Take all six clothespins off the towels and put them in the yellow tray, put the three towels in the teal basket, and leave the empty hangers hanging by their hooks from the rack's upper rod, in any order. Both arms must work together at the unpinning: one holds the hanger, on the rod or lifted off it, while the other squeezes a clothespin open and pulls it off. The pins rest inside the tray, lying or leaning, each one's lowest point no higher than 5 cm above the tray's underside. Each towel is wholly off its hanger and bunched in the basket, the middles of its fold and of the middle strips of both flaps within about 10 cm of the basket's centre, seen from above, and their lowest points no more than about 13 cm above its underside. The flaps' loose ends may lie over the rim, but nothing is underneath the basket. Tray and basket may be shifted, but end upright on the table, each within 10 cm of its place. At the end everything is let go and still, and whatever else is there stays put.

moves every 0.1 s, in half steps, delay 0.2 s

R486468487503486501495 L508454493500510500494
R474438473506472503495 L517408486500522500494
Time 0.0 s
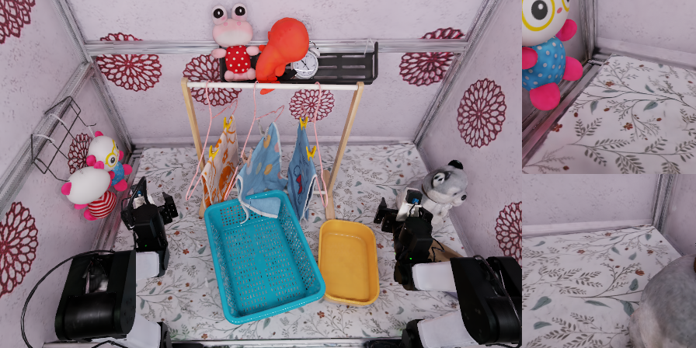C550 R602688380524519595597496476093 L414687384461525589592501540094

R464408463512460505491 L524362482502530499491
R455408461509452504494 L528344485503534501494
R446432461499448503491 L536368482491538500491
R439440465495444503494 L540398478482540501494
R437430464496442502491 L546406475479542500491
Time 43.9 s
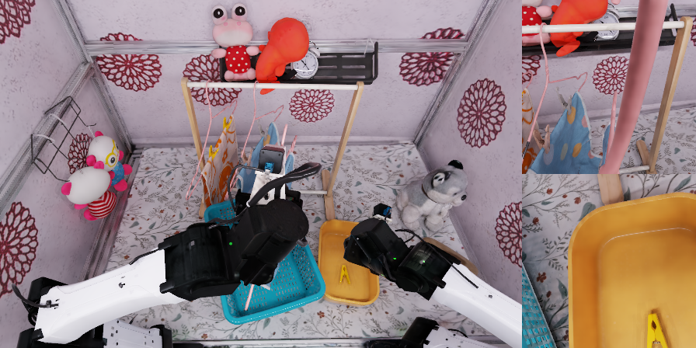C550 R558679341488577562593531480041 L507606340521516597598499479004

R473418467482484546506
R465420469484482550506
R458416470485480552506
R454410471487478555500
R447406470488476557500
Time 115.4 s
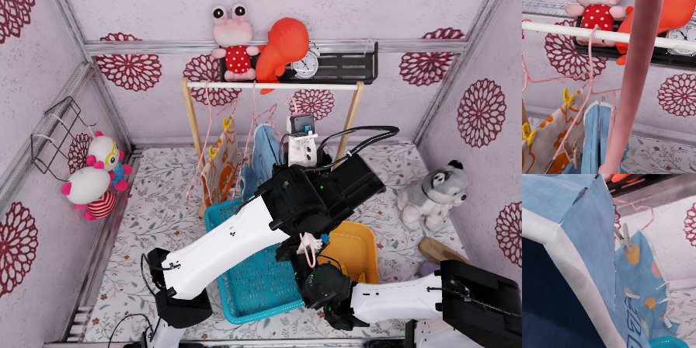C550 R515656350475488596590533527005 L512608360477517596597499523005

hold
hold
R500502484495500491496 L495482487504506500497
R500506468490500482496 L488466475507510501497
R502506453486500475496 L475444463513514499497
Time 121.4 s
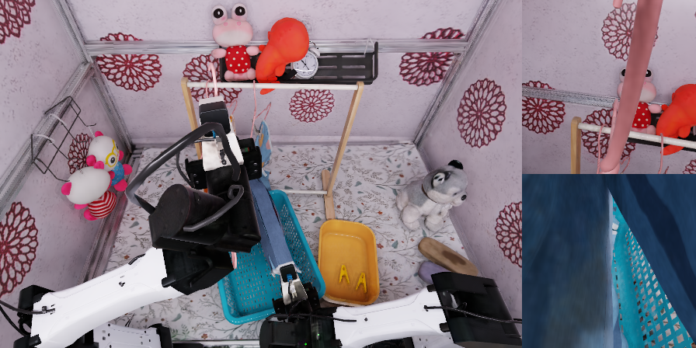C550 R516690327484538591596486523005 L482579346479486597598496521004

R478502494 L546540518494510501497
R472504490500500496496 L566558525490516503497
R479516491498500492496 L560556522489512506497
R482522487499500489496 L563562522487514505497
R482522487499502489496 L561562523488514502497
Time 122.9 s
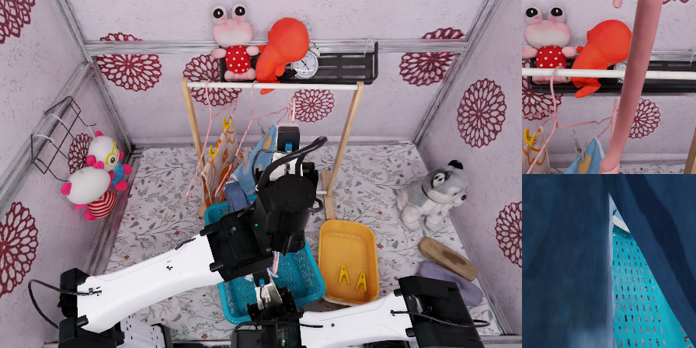C550 R502688323486540591596484522005 L512603355506500600600498494004

R495520491501500490496 L537544534492506498497
R505520497502502492496 L534540545492504498497
R505520497501502493496 L537544559490504499497
R504520498502502495496 L529536548492502498497
R504520498502502495496 L523528554493500499497
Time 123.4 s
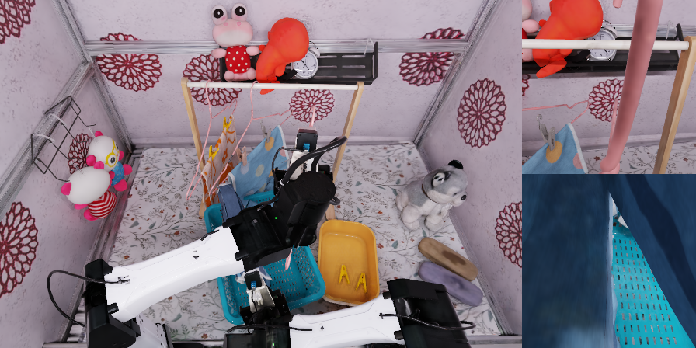C550 R498688322486540591596483522005 L523612362515507599599497485004

R504518498502500495496 L517518564494498497497
R504510498 L518516582495496496497
L509518566496494497497
L511522565496494500497
L511516569496494500497
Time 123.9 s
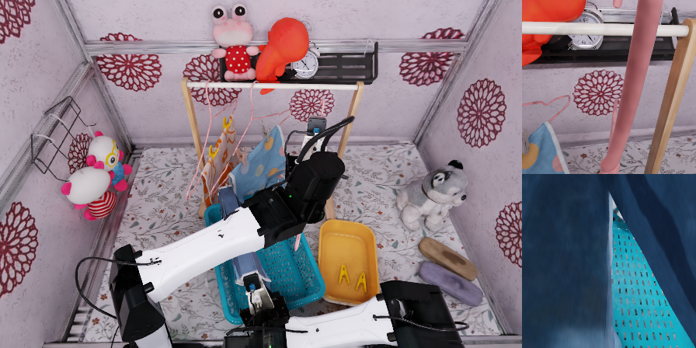C550 R499690322487540591596481522005 L529618374518512598598496483004

L508508580496494500497
L504512589494492501497
L505518591493494504497
L504518573495494503497
L504520573494494506497
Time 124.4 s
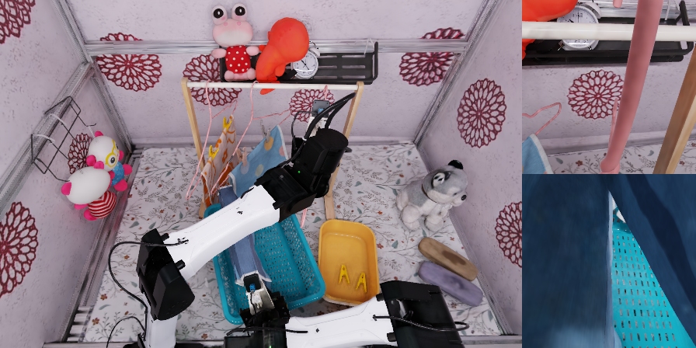C550 R499691322487540591596480522005 L533620389518515597598495483004

L504520578494494506497
L501512564495494503497
L494526560494492506497
L495536553495490507497
L498532547497490504497
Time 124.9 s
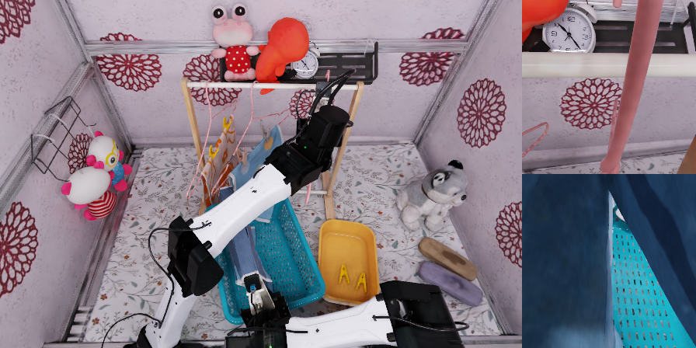C550 R499691322488540591595480522005 L536621403518518597598494483004

L494542535500486504497
L488544525500484504497
L485538518504484503497
L484524516507484501497
L483516514508482498497
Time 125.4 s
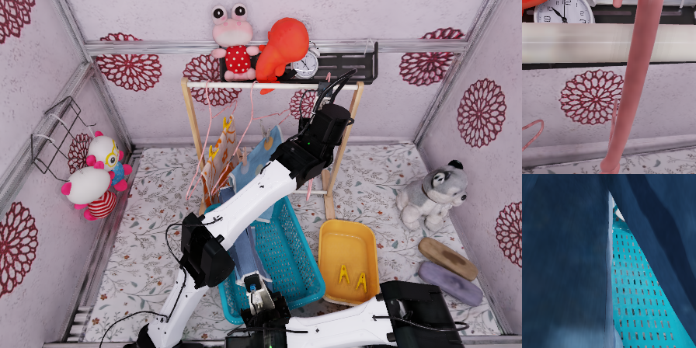C550 R499691322488540591595480522005 L538628408516521596599496484004

L480496509511482496497
L480492509513482495497
L482504508511482496497
L481502506511482496497
L477498504510484497497
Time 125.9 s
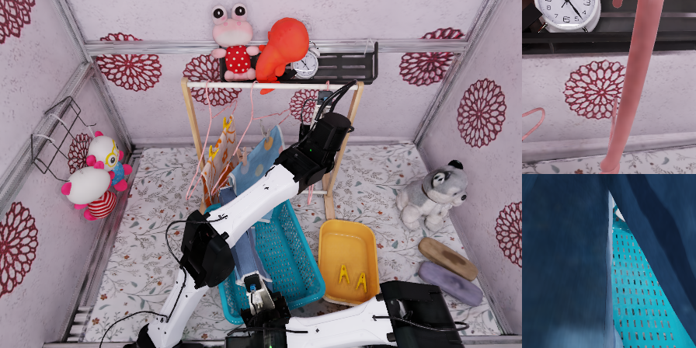C550 R499691322488540591595480522005 L538634410513520597599497487004

L474498503506484499497
L475498500504486503497
L474498498502486504497
L476498497500486504497
L474498498502488504497
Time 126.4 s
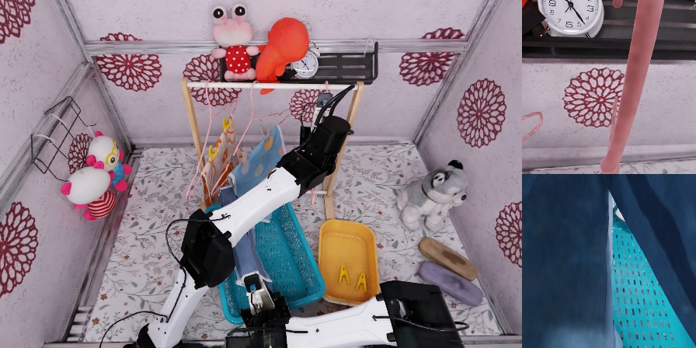C550 R499691322488540591595480522005 L539634411512516598599494489004

L478498498502490504497
L483498498499492503497
L492496498
L496496500
hold
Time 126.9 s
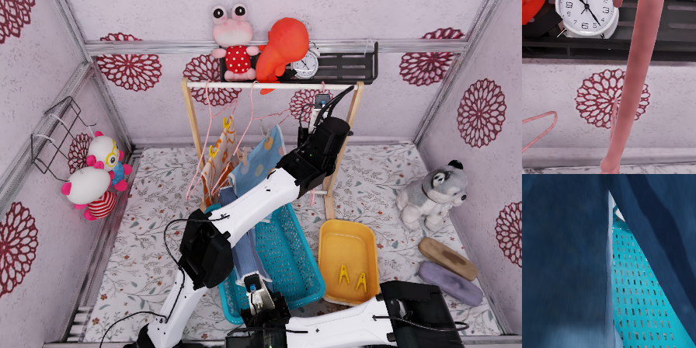C550 R499691322488540591595480522005 L536634411507516599600496494004

L502496499
L504496500
L504498503
L504496503
L504498503
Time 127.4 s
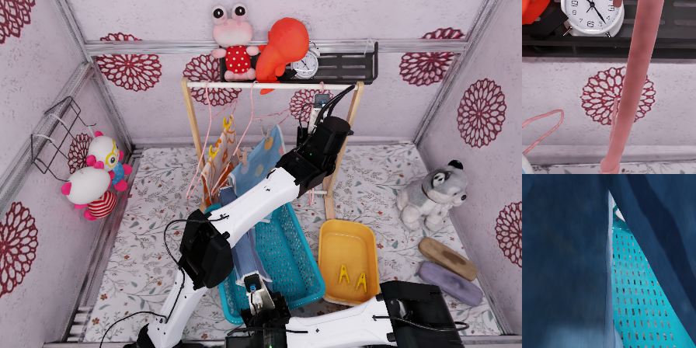C550 R499691322488540591595480522005 L535634411505517598600497495004

L505498502
L505502502
L505502502
R500498500498504513496 L504502503502502499532
R502498499498510526496 L504502503502502499532
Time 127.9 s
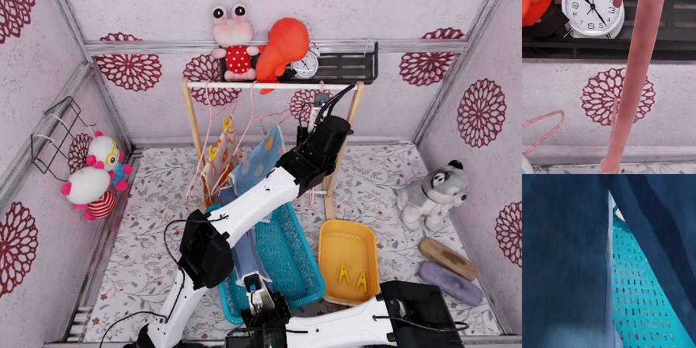C550 R499691322488540591595480522005 L535634410505517598600497495004

R503496501498512538496 L503496473502502499522
R500492500496514546496 L500494443
R498490501498512538496 L496492443
R495488503498514542496 L489462426
R496490502498514542496 L476442420506496494500
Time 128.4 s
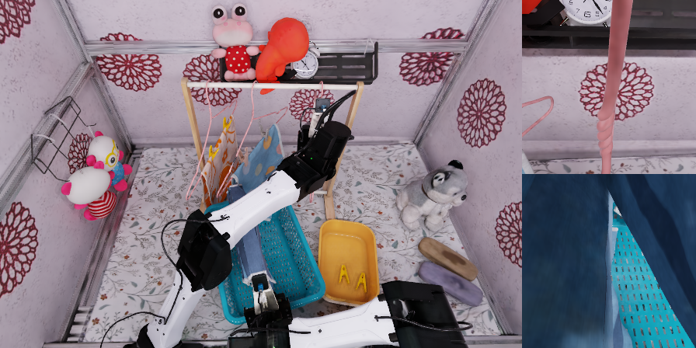C550 R500691322487539591598491518005 L536637408506518598600498494035

R499492503500512537496 L469452435504494495500
R499490503498512538496 L450456443504498495500
R498490501499512539496 L432470446502500499500
R498490501500512537496 L432484455
R496492502501510527536 L423474472500504500505
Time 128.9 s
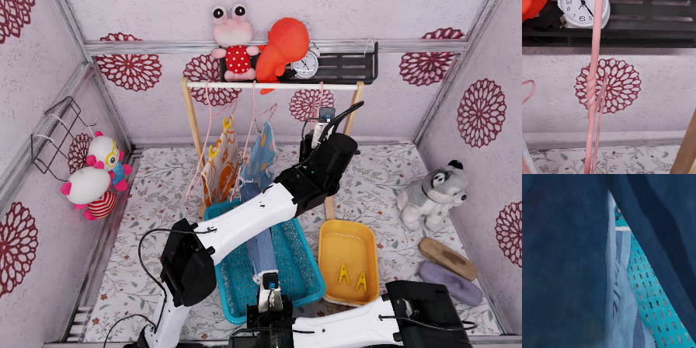C550 R500691322485538591599510511005 L535632394509517598600497491035

R496492502501506518536 L416476489502508499505
R496494502501504513524 L408490498499510503500
R505488484507498508500 L405490502497512504500
R512482468513492502500 L412490498497516504500
R518480458518488499500 L422492495498518505500
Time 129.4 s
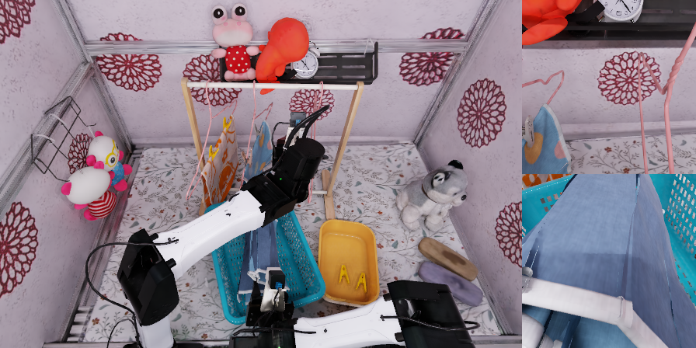C550 R500690322485536592597521508040 L519631391510519598599497490039

R523474460520486496500 L421496493498520505506
R530470463522486495500 L421496493498520505506
R529468466522486495500 L425498493499520507500
R537456489520486496500 L454496491498516505500
R546444513518486495500 L485498490500514504500
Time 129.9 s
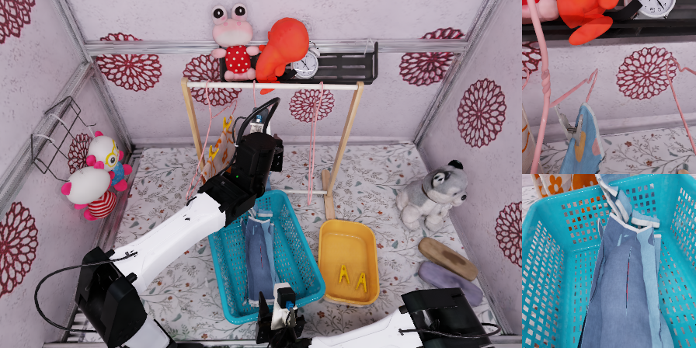C550 R504686313476527593596519520040 L501631392517521596599498483045

R550436529516488496500 L503502489500510504500
R540428535513488499505 L504508491498508505500
R533430539512488498505 L500506491500506504500
R534436541511486494500 L498504492
R515454526506486494500 L496502493
